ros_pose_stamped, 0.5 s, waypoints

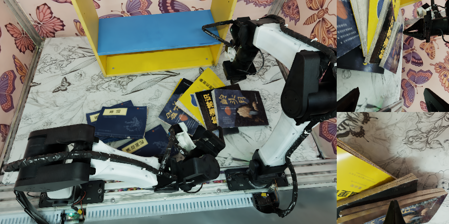R 339 -279 93, 5 0 -100, 8 -100 0, 0. L 116 -151 111, 73 -59 -34, 11 -39 91, 94. Camera -115 2 710, 49 -4 -87, -8 -100 0
right_pose: {position: {x: 0.3392, y: -0.2793, z: 0.0932}, orientation: {x: -0.999, y: -0.038, z: -0.026, w: 0.000}}
right_gripper: {position: 0.0000}
left_pose: {position: {x: 0.1158, y: -0.1513, z: 0.1105}, orientation: {x: 0.775, y: 0.262, z: 0.310, w: 0.485}}
left_gripper: {position: 0.0936}

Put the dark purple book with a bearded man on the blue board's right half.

right_pose: {position: {x: 0.3392, y: -0.2792, z: 0.0932}, orientation: {x: -0.999, y: -0.038, z: -0.026, w: 0.000}}
left_pose: {position: {x: 0.1106, y: -0.1800, z: 0.0967}, orientation: {x: 0.744, y: 0.289, z: 0.303, w: 0.521}}
